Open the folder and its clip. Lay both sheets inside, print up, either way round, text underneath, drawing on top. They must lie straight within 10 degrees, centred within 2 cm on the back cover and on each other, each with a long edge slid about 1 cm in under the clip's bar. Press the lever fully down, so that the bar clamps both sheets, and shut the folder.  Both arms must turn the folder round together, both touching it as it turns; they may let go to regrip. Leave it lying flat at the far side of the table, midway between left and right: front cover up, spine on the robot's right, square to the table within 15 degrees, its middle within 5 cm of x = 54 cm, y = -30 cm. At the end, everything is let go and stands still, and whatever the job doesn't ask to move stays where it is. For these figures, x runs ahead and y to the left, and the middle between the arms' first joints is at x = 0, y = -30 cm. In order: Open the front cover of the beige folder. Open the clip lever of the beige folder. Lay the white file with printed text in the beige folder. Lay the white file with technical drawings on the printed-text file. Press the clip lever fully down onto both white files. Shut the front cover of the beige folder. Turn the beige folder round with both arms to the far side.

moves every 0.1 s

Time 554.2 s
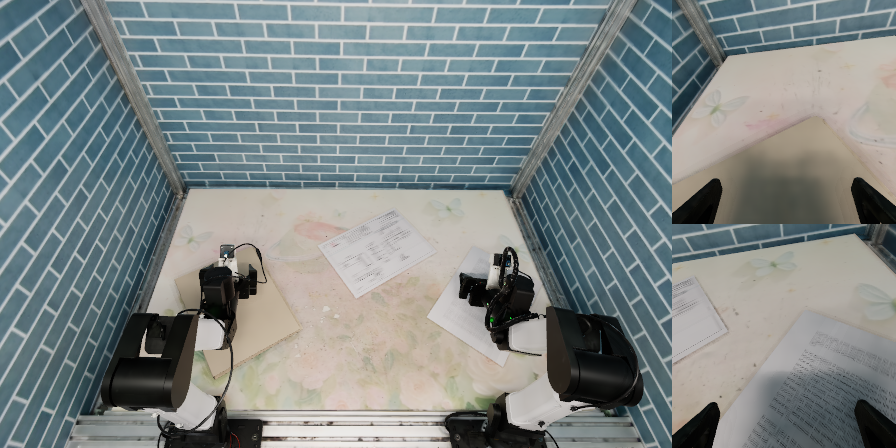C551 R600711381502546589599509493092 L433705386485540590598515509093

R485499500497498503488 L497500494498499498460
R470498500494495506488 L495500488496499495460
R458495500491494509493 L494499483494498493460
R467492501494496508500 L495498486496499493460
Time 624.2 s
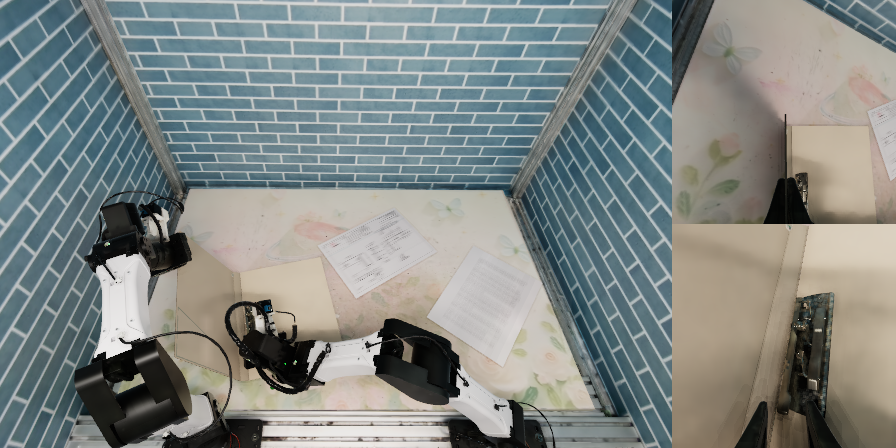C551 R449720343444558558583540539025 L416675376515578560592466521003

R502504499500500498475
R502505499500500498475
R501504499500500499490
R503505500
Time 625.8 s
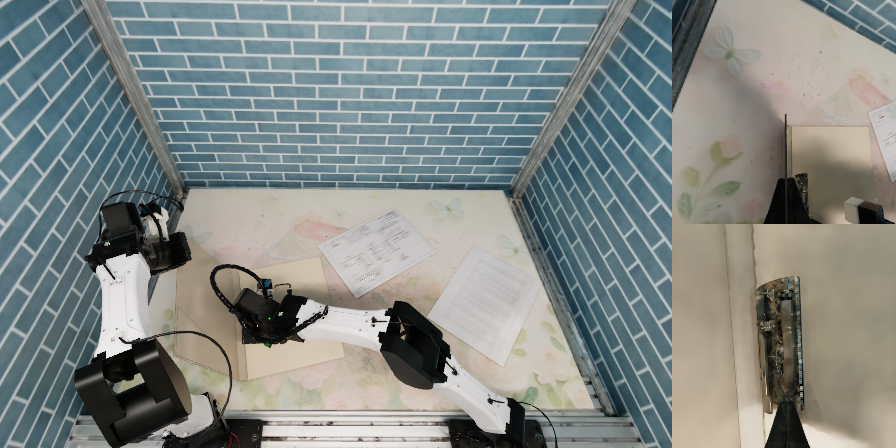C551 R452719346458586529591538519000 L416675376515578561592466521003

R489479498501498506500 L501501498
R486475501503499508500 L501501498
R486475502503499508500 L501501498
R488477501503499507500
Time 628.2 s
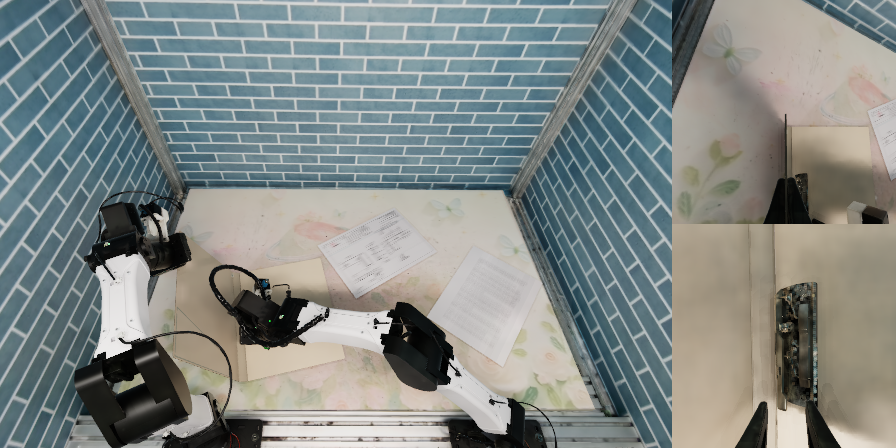C551 R450717345454583532589541522025 L416675376515578560592466521003

R497495496511500505500
R493488499513500507500
R492485501513500508500
R492486502513500508500
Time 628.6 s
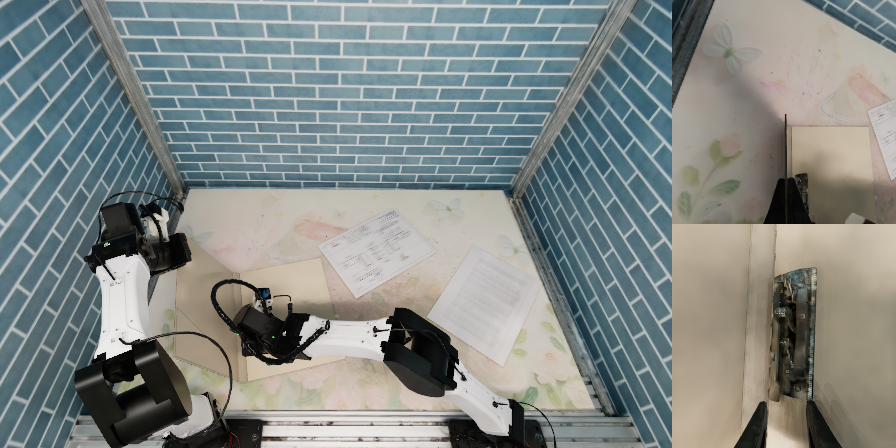C551 R451718342452579539588539527026 L416675376515578560592466521003

R493488501513501508500
R494490501514501508500
R494490500514501508500
R493488501514501508500
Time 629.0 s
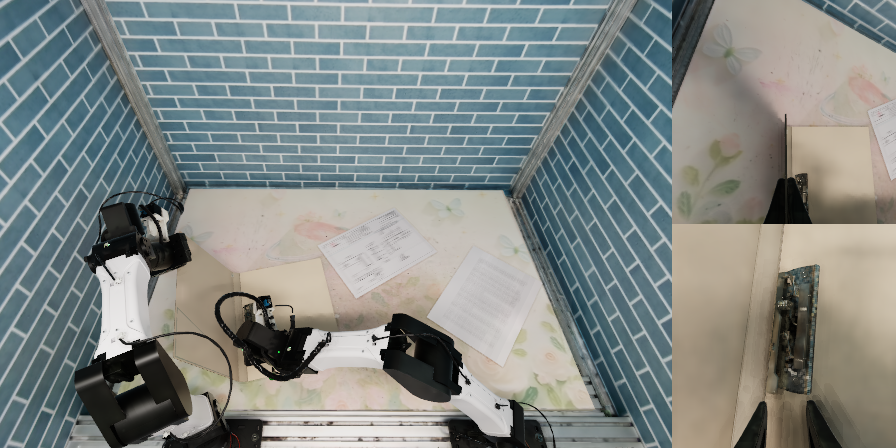C551 R451720340450573547586538533026 L416675376515578560592466521003

R493487502514501508500
R493488501513501508500
R494489500513501507500
R494489501510501506500
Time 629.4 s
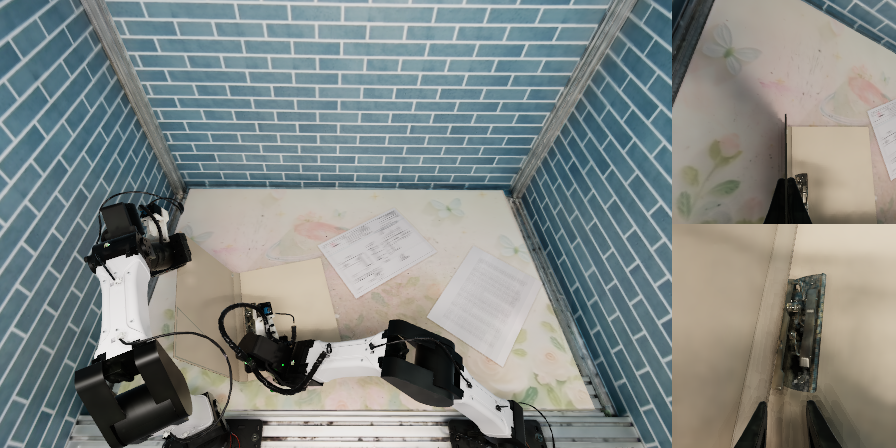C551 R451720339448565555585537537026 L416675376515578561592466521003

R495489502506501505500
R495489503503501505500
R497490504502501504500
R498492504502501503500
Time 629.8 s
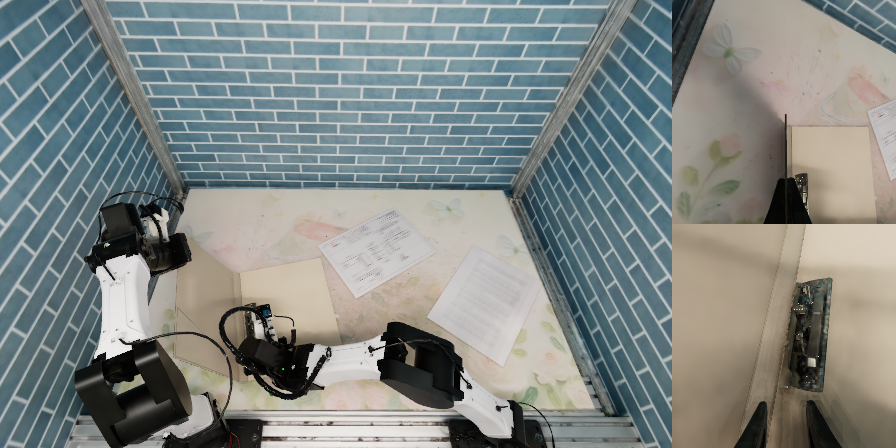C551 R450719339446562557584537539026 L416675376515578561592466521003

R498492503501501503500
R498492503501501503500
R498493502
R499496502
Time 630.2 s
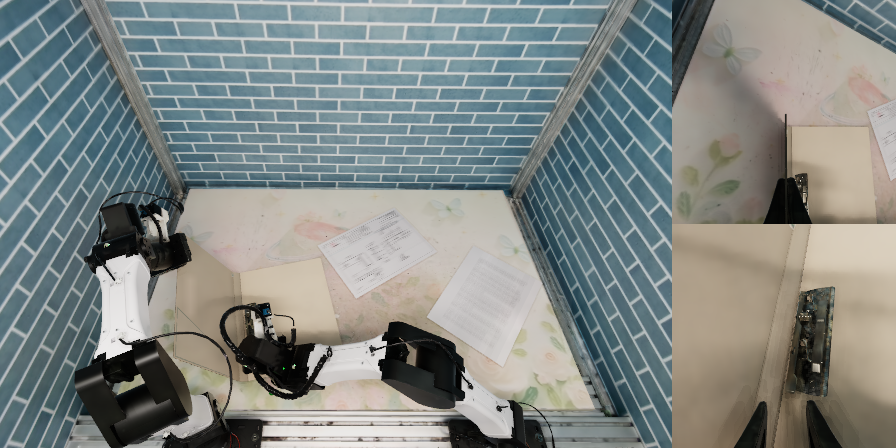C551 R450717340445560558584539539026 L416675376515578561592466521003

hold
hold
R501502501
R501502501
R501502501
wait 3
R499503502
R499505505
R498507506
R497510507
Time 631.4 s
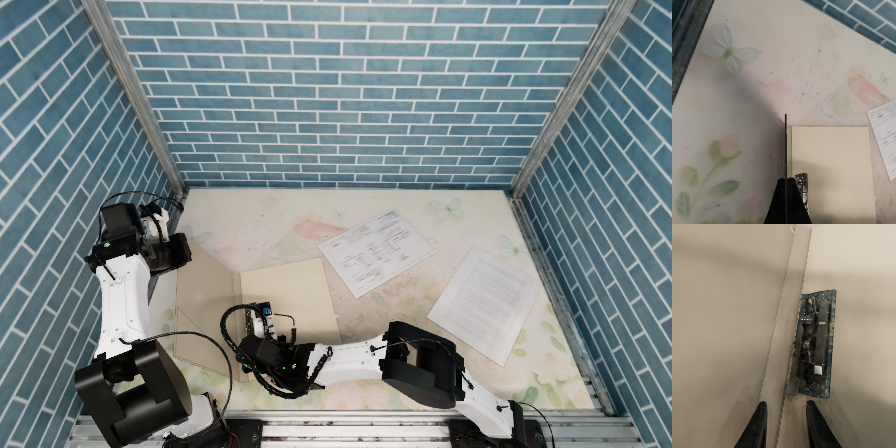C551 R449716340445559559583540539026 L416675376515578561591466521003

R498510506
R497513505
R496516503499499498500
R496519503
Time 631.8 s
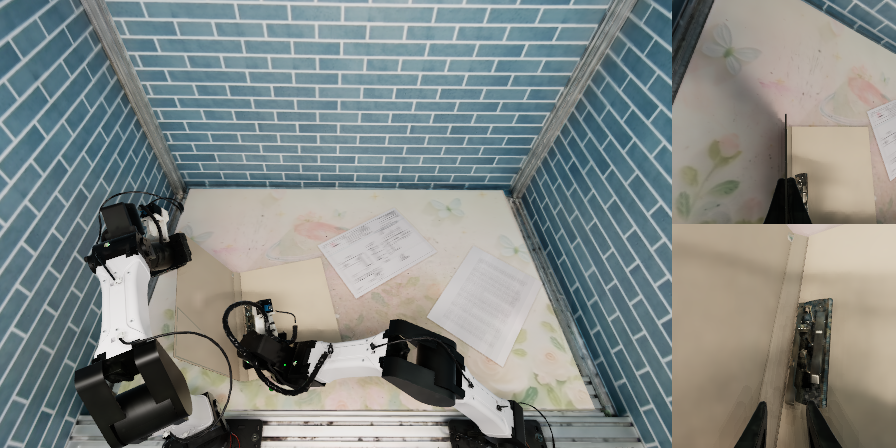C551 R450716342445558560583541538026 L416675376515578561591466521003

R496522503
R496521503
R496520502
R495517501
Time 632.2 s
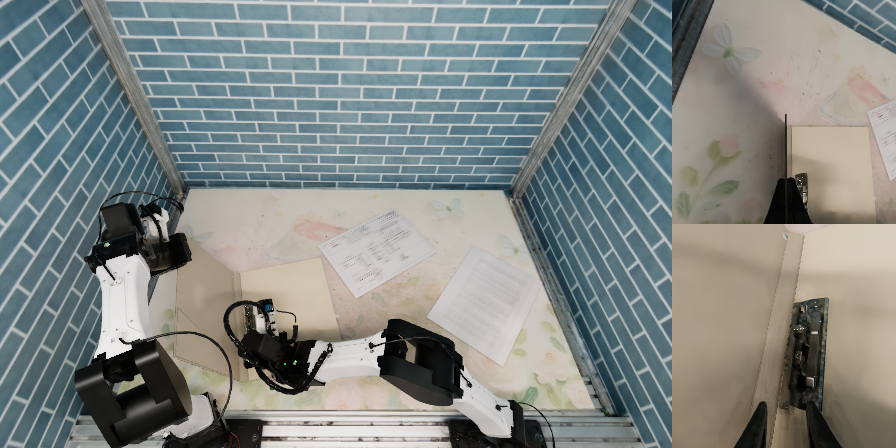C551 R450717343445558560584540537026 L416675376515578561591466521003

R495516500
R495516500
R497516499
R499511499
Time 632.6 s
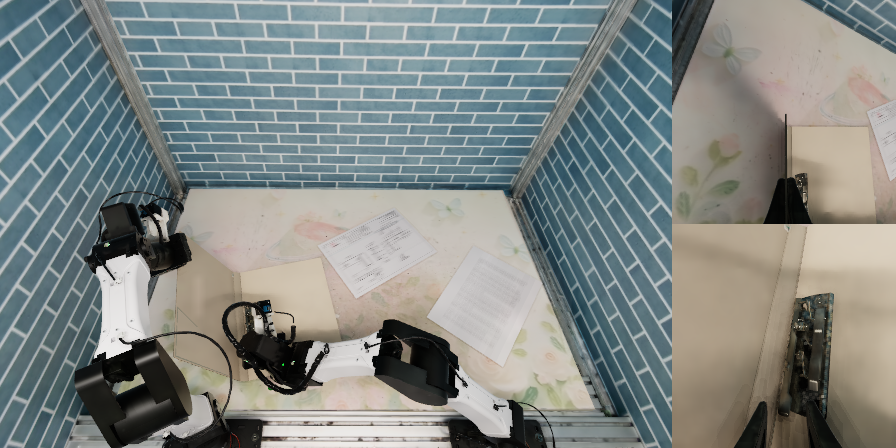C551 R448720343445559559583540538026 L416675376515578561591466521003

R500506499
R501507499
R502507499
R502506499
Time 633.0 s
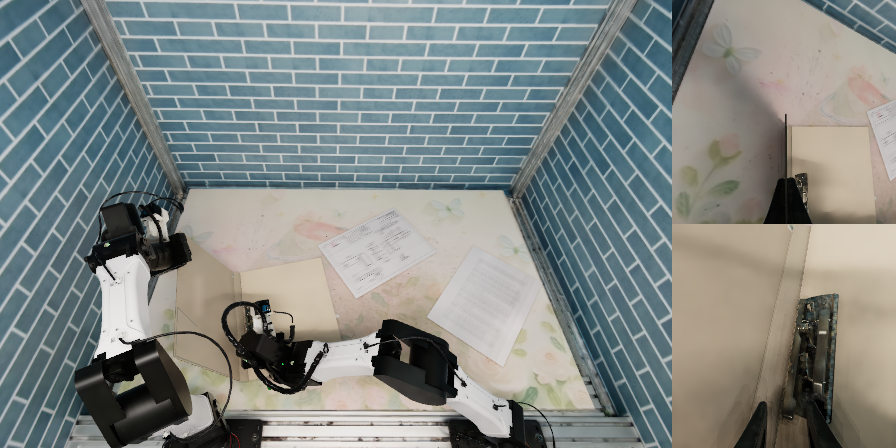C551 R448720343444558559583540539026 L416675376515578561591466521003

R503506499
R503506499
R503506499
R503506499
R503506499
R503506499
R503506499
R503505499
R503505499
R503505499
R503505499
R503505499
R503505499
R502505499
R503505499500500498474
R502505499500500498474
R501502499500500500490
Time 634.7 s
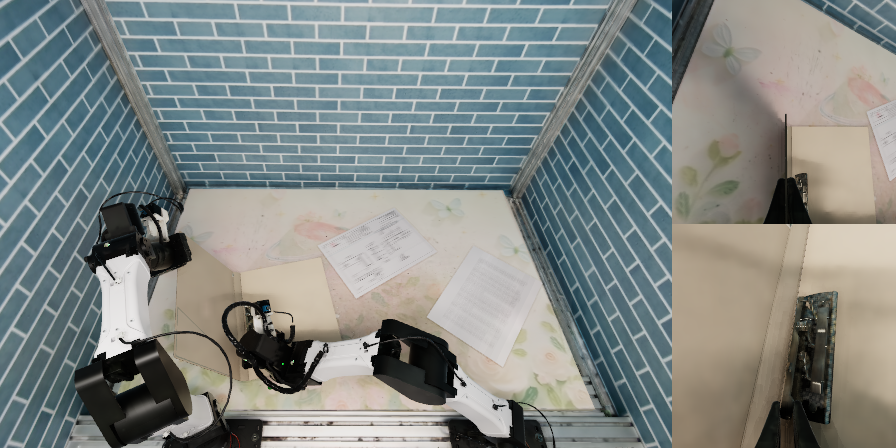C551 R448720343444559559583540539008 L416675376516578561591465521003

R502502499500500499493
R502502499500500499493
R502502499500500499493
R501502499
R501501499498500499493
R501498499491500497493
R500495499484500495493
R499490500477500494493
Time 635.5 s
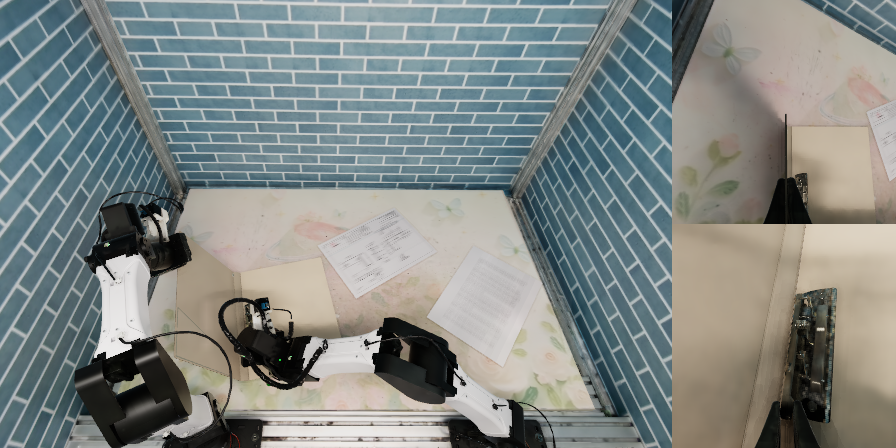C551 R448720343447565554585540536008 L416675376516578561591465521003

R499488499473500494493
R499484500471501495493
R498480501471501496493
R497479502476501498493
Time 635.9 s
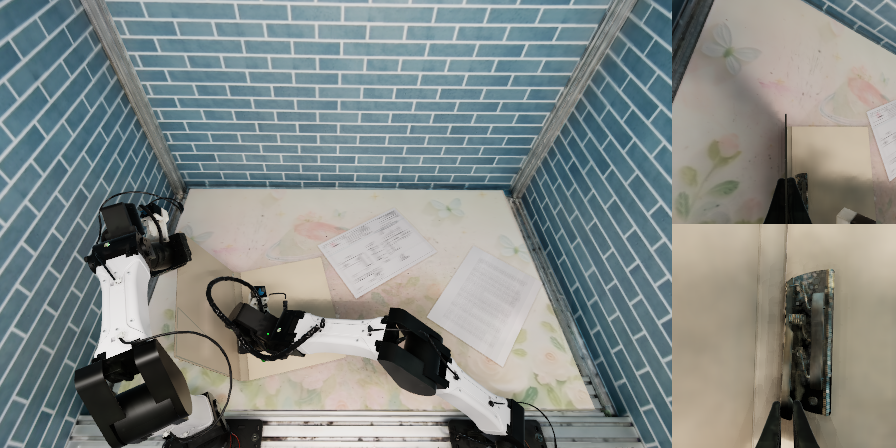C551 R448719344453582534588540525008 L416675376516578561591465521003

R497478503481502499493
R496481504491502502494
R496484504498502504494
R496485504501502504494
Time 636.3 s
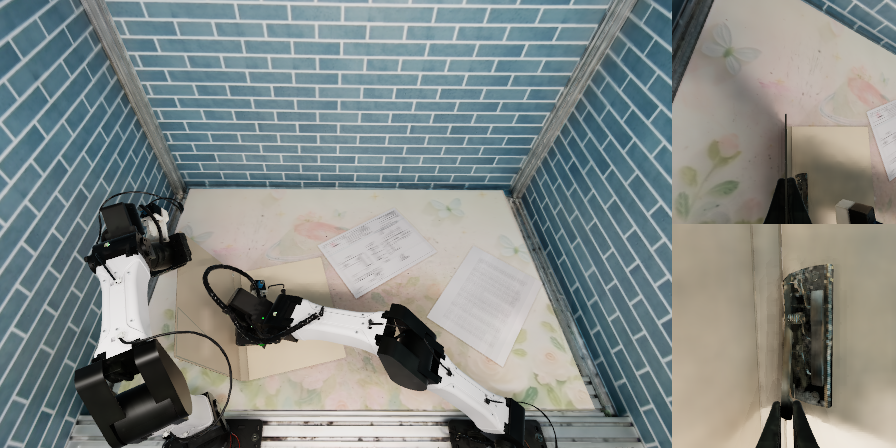C551 R448718344456586525589540520008 L416675376516578561591465521003

R496485504501502505494
R496484504501502505494
R496484504501502504494
R496483504502502504494
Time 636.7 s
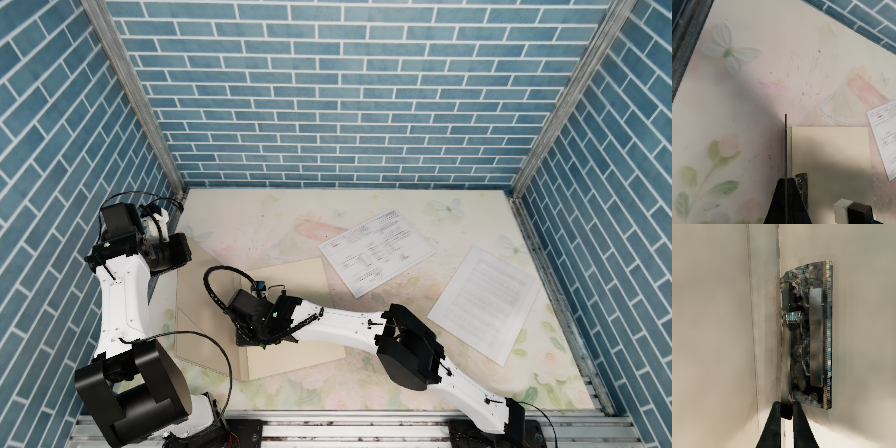C551 R448718344456586525589540520007 L416675376516578561591465521003

R496482504502502504494
R496483504502502504494
R496483504502501504494
R496483504502501504494
R496484504502501504494
R496484504502501504494
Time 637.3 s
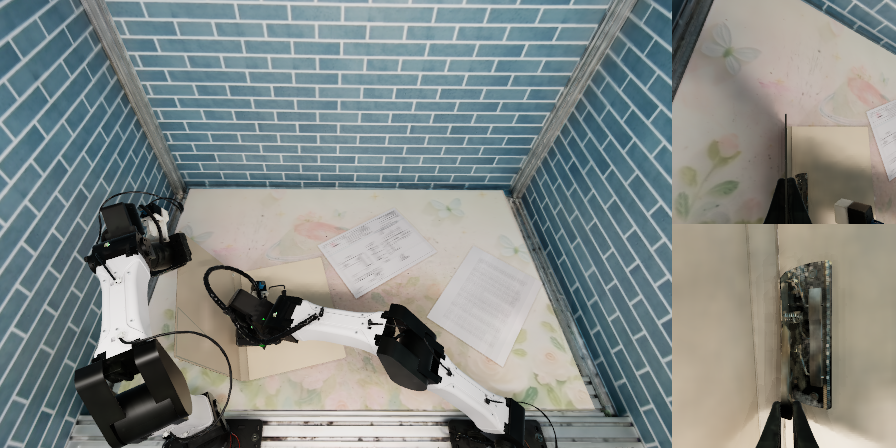C551 R448718344456586525589541519007 L416675376516578561591465521003

R496484504502501504494
R496485504502500504494
R495485504502500504494
R495486505503500504494
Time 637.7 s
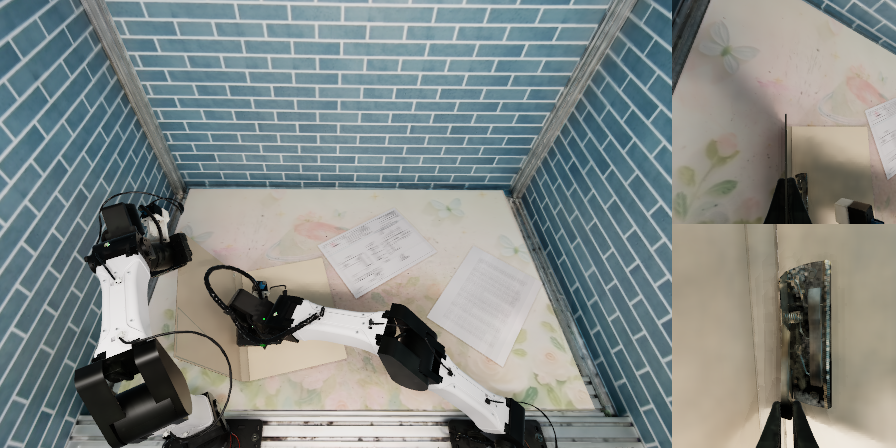C551 R449718343456586524590541518007 L416675376517578560591464521003

R494486505503500504494
R494487505503500504494
R494487505503500504494
R494488505503500504494
R494488505503500503494
R494488505499500502494
R494489504494500501494
R494490504490500501494
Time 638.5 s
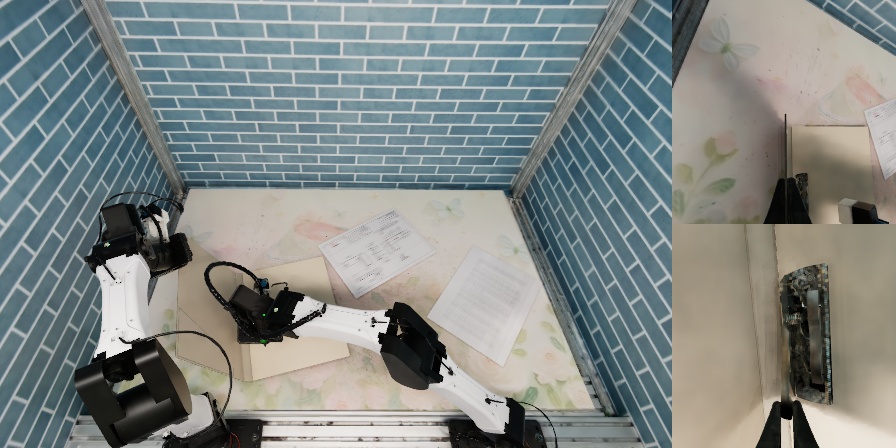C551 R450715344458588522591540515007 L417675375517578560590463523003

R491496503488499501494 L498499501501501503499
R488505501488497500494 L498498502501502504499
R488510498487496499494 L498498502502502504499
R489513496490496500494 L498498501502503504499
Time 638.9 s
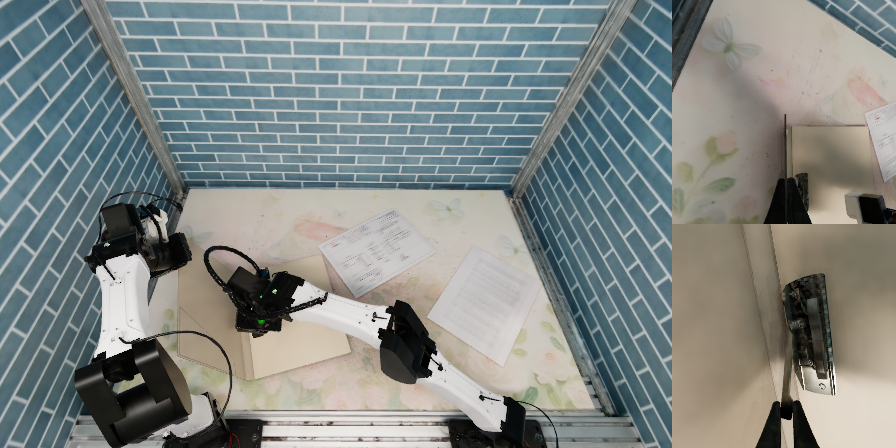C551 R450711346459590513591541508008 L416675375516578560590463524003

R492514494493496500494 L499499501501503504499
R493515492495496500494 L500499500501503503499
R493515492496496500494 L500499500501503503499
R492516492497496501494 L499499501501503503499
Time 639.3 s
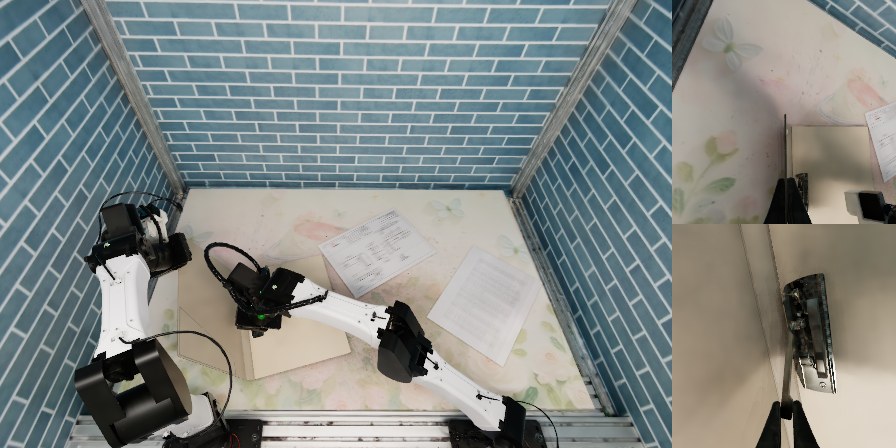C551 R450711347459590511591541507008 L416675375516578560590463524003

R491516492497496501494 L499499501501503503499
R492516492497496501494 L499499501501503503499
R492515494498496501494 L499499501501503503499
R495514494498497500494 L500499500501503503499
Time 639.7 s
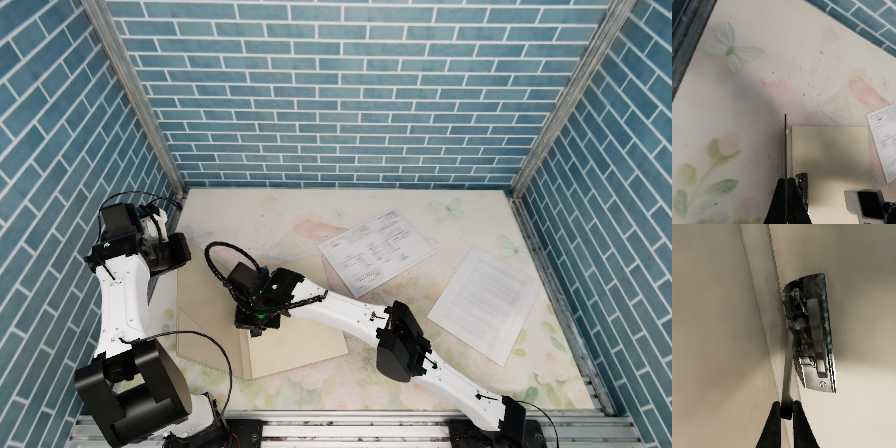C551 R448711347457590511590542507008 L415675376515578561590464524003

R498513495498497499494 L501499500501502502499
R500512495498497498494
R501511494498498498494
R502511494498498498494
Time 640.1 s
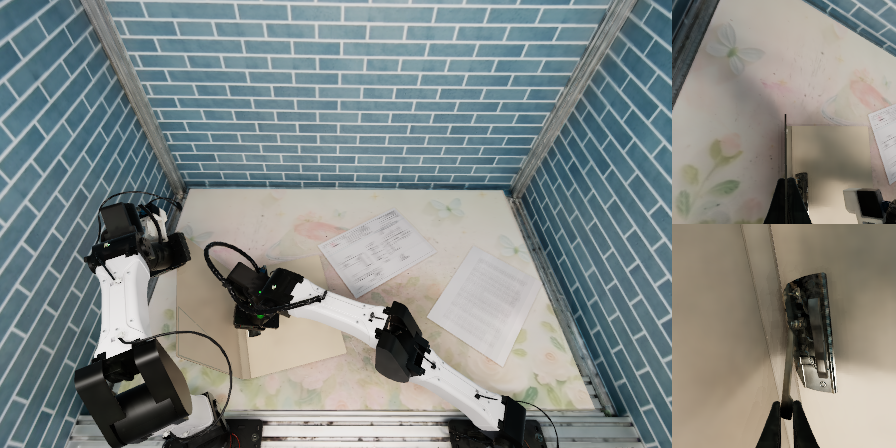C551 R448712347456589511590543508008 L415675376514578561591465524003

R502511495498498498494 L502500499
R502511495498499498494 L502500499
R503509495503499499494 L502500499
R503508496508499500494 L503500499
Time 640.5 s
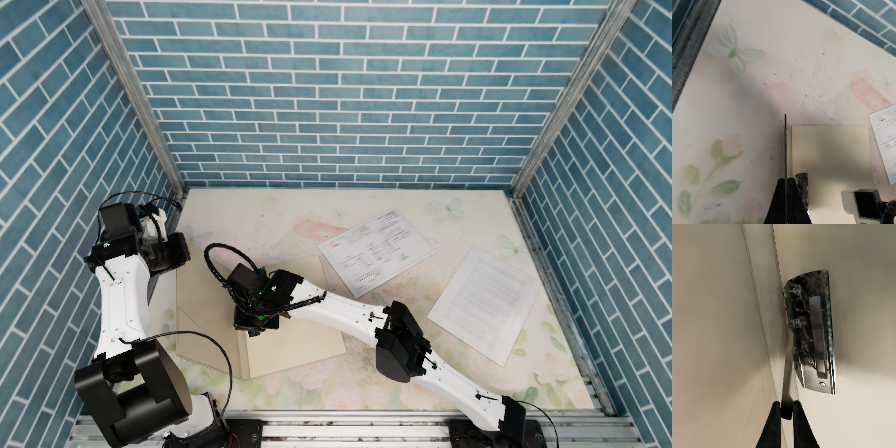C551 R447713347455589510589544512008 L415675376514578561591465524003

R503505497511501501494 L503500499
R503499500512503501493 L503500499
R503495502510505501493 L503500499
R503492503509505501494 L503500499
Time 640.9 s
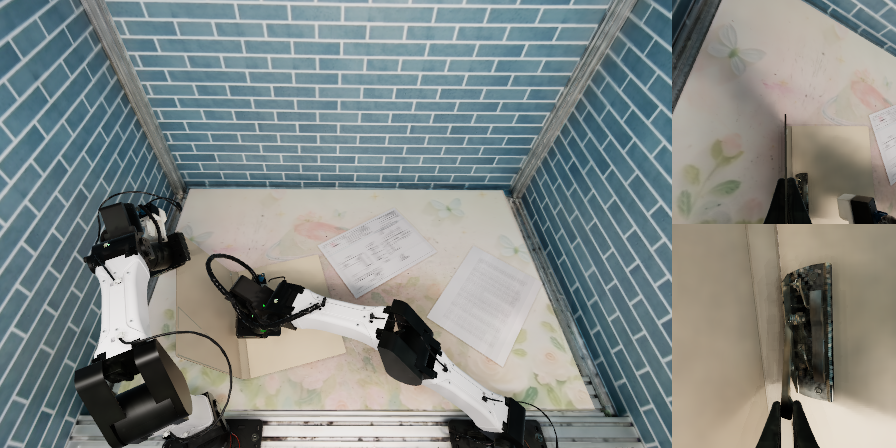C551 R448716345454587517588543518007 L415675376514578561591466524003

R503491503506505501494 L503500499
R503490504505505500494 L503500499
R503490504503505500494 L504500499
R503489504503505500494 L504500499
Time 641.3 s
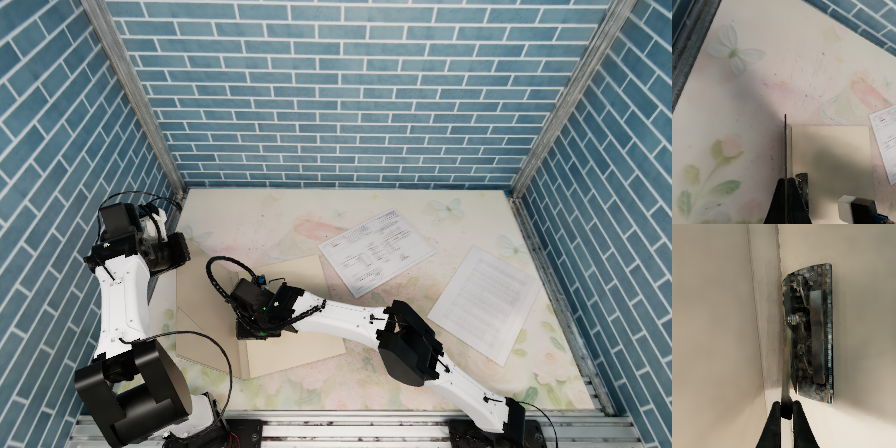C551 R448716345454587519588543519007 L415675376514578561591466524003

R503489503503505500494 L503500499
R502490503503505500494 L504500499
R503490503502505500494 L503500499
R503489504501504501494 L503500499
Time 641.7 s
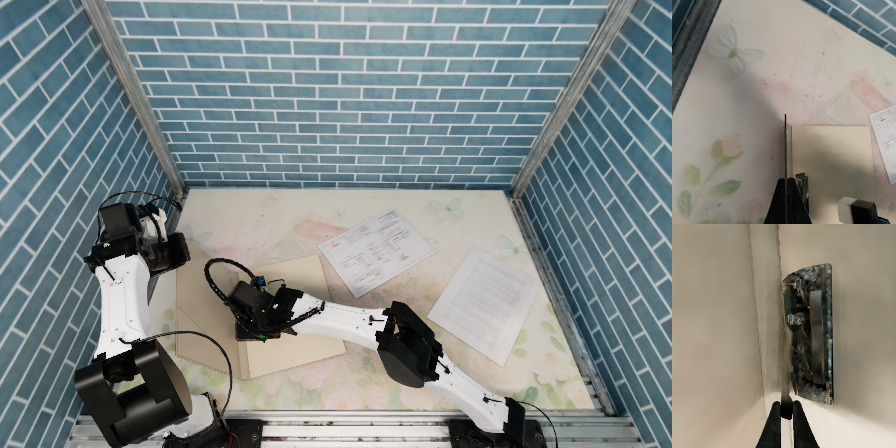C551 R448716345454587521589542519007 L415675376514578561591466524003

R503489504501504501494 L504500499
R503490504500503501494 L504500499
R503490503 L503500499
R503491503 L503500499
